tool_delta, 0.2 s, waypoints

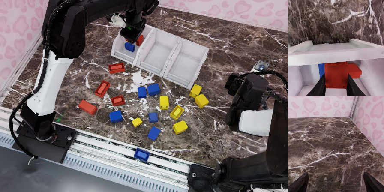R 390 630 366, 52 40 75, 84 -11 -53, 91. L -42 654 586, -5 98 20, 47 -15 87, 31. Camera 714, 0 90 43, 100 -1 0

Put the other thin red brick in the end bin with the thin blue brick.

R500500500 L500500501500499499469
